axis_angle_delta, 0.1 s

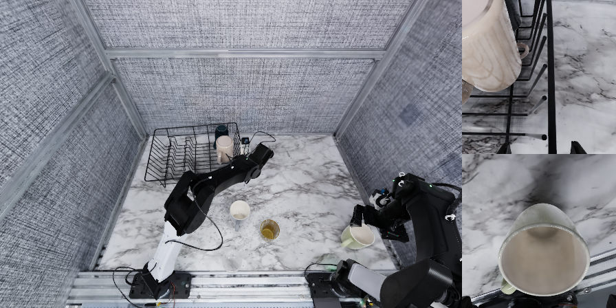R 144 -400 148, -1 1 -100, -41 -91 0, 95. L 461 9 113, 74 13 -66, 14 -99 -4, 43. Camera -61 65 795, 64 0 -77, 0 -100 0

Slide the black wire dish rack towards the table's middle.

right position: 0.0 0.0 0.0; rotation: -0.59 0.76 0.27 0.1; gripper: 9.5
left position: 0.7 -0.6 0.4; rotation: -0.47 -0.22 -0.86 2.0; gripper: 0.0
